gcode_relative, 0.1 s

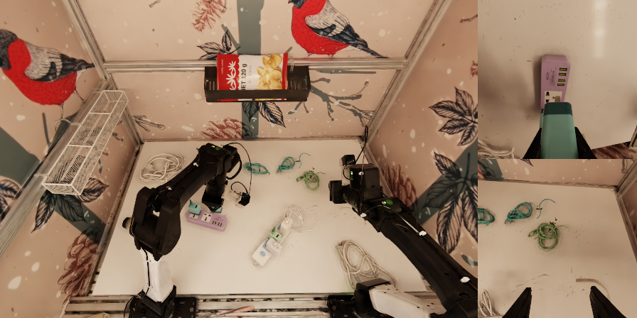R 331 -273 202, 75 -4 -66, 1 -100 7, 58. L 297 156 137, -8 12 -99, -98 19 10, 26. Camera -119 68 882, 64 0 -77, -1 -100 -1

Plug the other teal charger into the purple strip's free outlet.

T1 G91 G1 X-0.7 Y1.0 Z-0.2 A-0.1 B-0.2 C0.1 S57.6
T2 G91 G1 X0.5 Y3.7 Z-12.3 A1.2 B-0.7 C-0.9 S0.0
